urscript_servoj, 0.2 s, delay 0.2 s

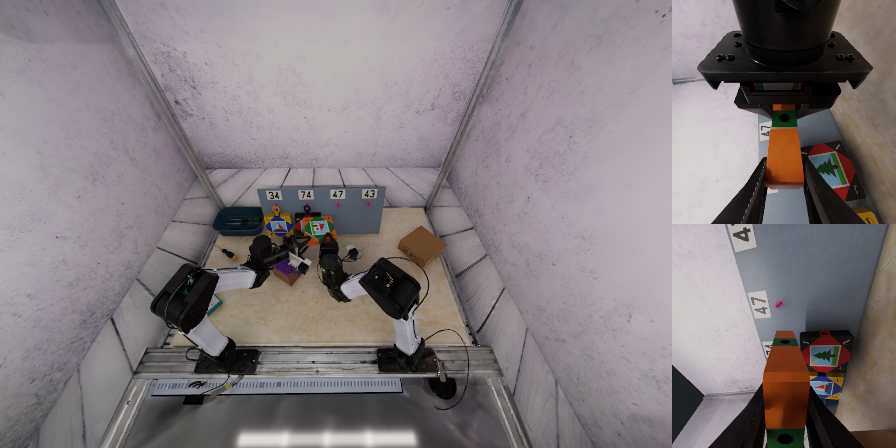R joints 48 111 47 63 43 99, 403 -31 184, 100 8 0, -1 14 -99, 30. L joints -23 96 40 47 31 97, 378 46 195, 57 -81 -12, -2 13 -99, 30. Camera -142 -67 893, 66 0 -75, 0 -100 0
servoj([0.8419, 1.9394, 0.8228, 1.0956, 0.7501, 1.7247]) # right
rq_move(167) # right
servoj([-0.4044, 1.6710, 0.6983, 0.8266, 0.5373, 1.6933]) # left
rq_move(168) # left

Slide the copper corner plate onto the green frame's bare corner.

servoj([0.8321, 1.9372, 0.8213, 1.0811, 0.7754, 1.7253]) # right
rq_move(255) # right
servoj([-0.4075, 1.6725, 0.6918, 0.8472, 0.5611, 1.6916]) # left
rq_move(189) # left
